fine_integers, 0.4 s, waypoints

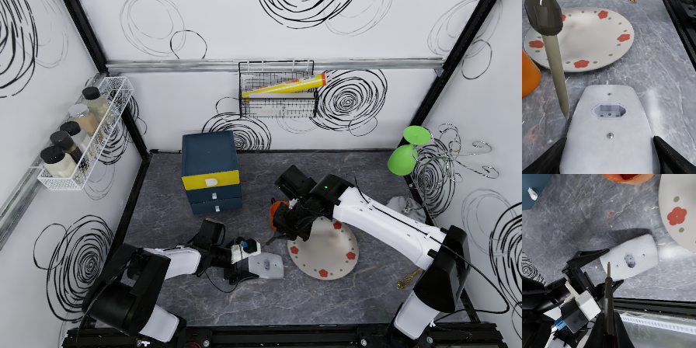R 235 15 202, 3 41 -91, -36 -85 -39, 9. L 210 87 58, 5 -83 -55, -100 -7 1, 81. Camera -119 74 886, 64 -1 -77, -1 -100 1
23513,1547,20194,-26720,5006,656,886,21007,8725,5775,16929,-15654,8985,8092

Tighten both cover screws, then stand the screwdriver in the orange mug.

29813,-2311,24088,-28628,-3270,-3328,0,21066,9015,5479,17283,-15646,8832,7410
